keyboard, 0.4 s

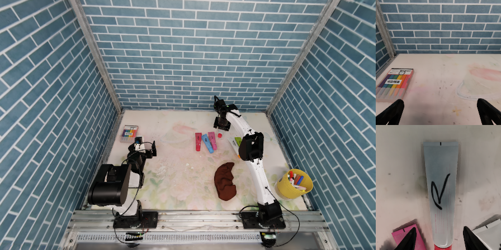R 251 844 682, 10 96 25, 95 -1 -33, 56. L -218 766 507, 2 16 99, 100 -2 -2, 93. Camera 893, 2 77 64, 100 -3 0

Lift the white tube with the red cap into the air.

R> a2 f21 s5 k2 j1 x1
